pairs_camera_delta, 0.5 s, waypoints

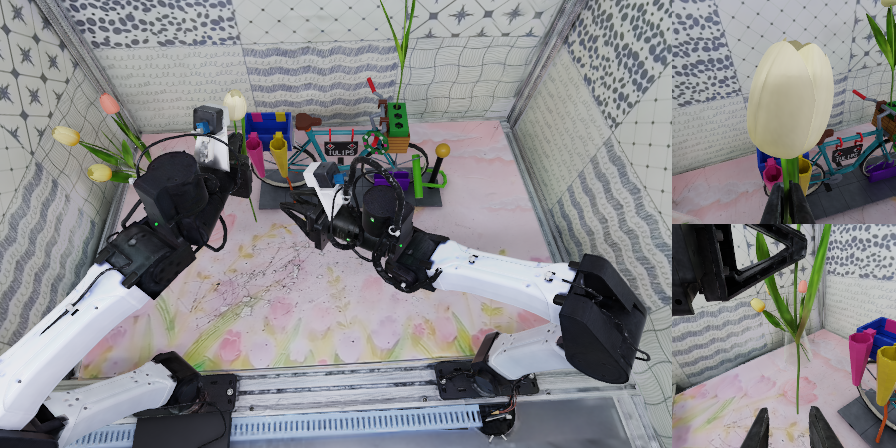R -79 -39 675, -89 -35 29, 45 -69 56, 22. L -165 -136 627, 17 -77 61, 98 20 -1, 2. Camera 858, -1 -51 -86

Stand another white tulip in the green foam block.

R: position x=-5 y=-5 z=-17 rotation rx=+2.0 ry=-2.2 rz=+0.2 grip=-1 | L: position x=+24 y=+24 z=-11 rotation rx=+0.7 ry=+3.5 rz=+1.8 grip=-2
